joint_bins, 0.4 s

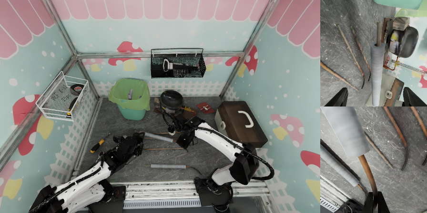R joints 35 84 71 -72 0 -13, 212 -147 138, 4 5 -100, 74 -67 0, 5. L joints -46 57 31 -6 -12 -103, 253 97 155, 72 -44 -53, 50 -19 84, 74. Camera -108 29 908, 63 -6 -77, -8 -100 2

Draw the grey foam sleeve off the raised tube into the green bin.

128 128 128 128 128 128 0 138 180 134 174 139 132 156
